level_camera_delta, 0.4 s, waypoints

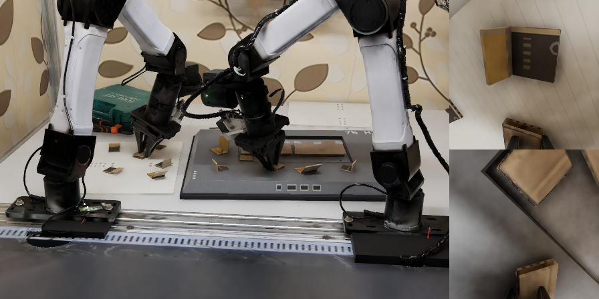R 94 482 1156, 26 93 27, 64 -37 67, 13. L -182 515 1306, -34 93 17, 82 38 -42, 15. Camera 534, 0 37 93, 100 0 0

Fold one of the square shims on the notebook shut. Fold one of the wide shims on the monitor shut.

R496474500495502504512 L505474496499499494510
